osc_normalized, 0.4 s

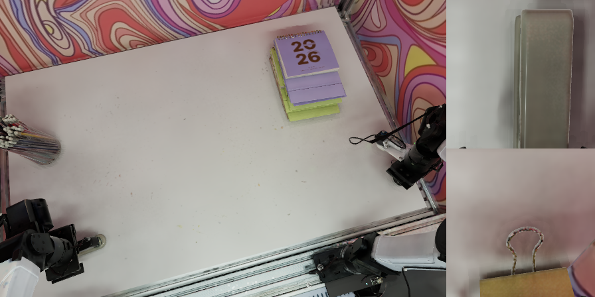R 168 -526 23, -20 -26 -95, 37 -91 17, 66. L 192 373 43, -5 17 -98, 99 12 -3, 67. Camera 142 4 790, 28 -7 -96, -25 -97 0

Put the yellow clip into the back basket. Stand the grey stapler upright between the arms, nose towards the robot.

[0.000, -0.002, 0.002, 0.000, 0.000, 0.000, -0.36, -0.004, 0.009, -0.076, 0.000, 0.000, 0.007, -0.39]
